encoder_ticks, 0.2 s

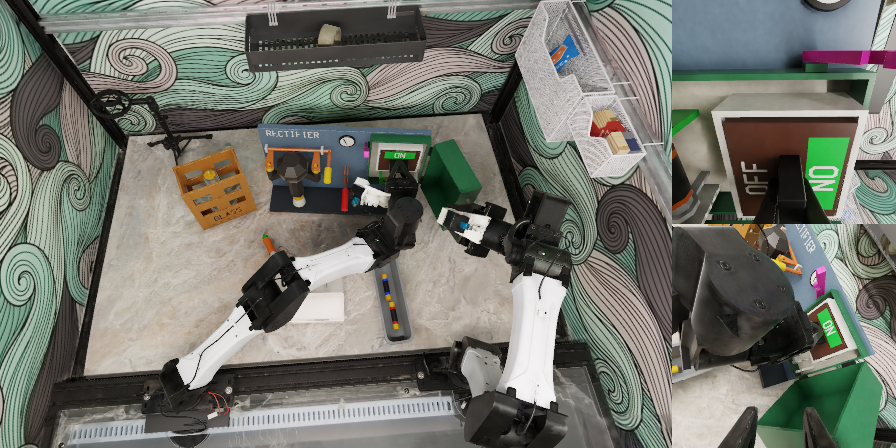R joints -23 56 56 -48 -52 -82, 269 -276 268, 68 56 -47, 72 -40 57, 30. L joints -61 149 121 28 -55 -89, 440 -205 198, 99 -10 -1, 0 -1 100, 13. Camera -103 -26 992, 46 -2 -89, -7 -100 -1
1783,2688,2685,1499,1457,1118,30,1352,3740,3420,2362,1419,1030,13

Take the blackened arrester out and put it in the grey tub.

1783,2688,2685,1499,1457,1118,30,1358,3748,3429,2373,1429,1036,0
